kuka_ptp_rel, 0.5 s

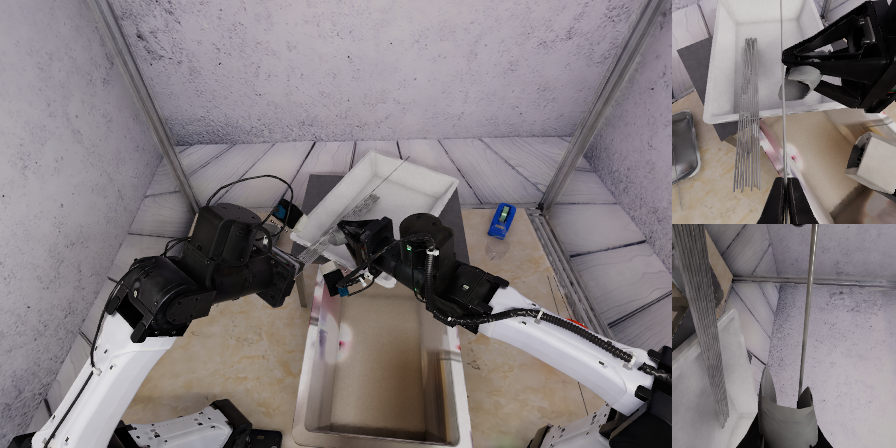R joints 55 86 80 -3 3 -91, 295 85 378, 64 75 -16, 8 14 99, 21. L joints -34 60 92 -71 1 0, 208 162 381, 63 -45 -63, -57 -82 2, 2. Camera -150 43 883, 67 9 -74, 9 -100 -4

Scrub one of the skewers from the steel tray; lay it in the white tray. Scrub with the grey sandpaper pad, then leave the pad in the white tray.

R: PTP_REL {A1 -0.10, A2 -0.05, A3 -0.04, A4 -0.01, A5 -0.10, A6 0.00}
R: GRIP(18.0)
L: PTP_REL {A1 0.72, A2 0.08, A3 0.04, A4 0.01, A5 -0.12, A6 -0.03}
L: GRIP(0.0)
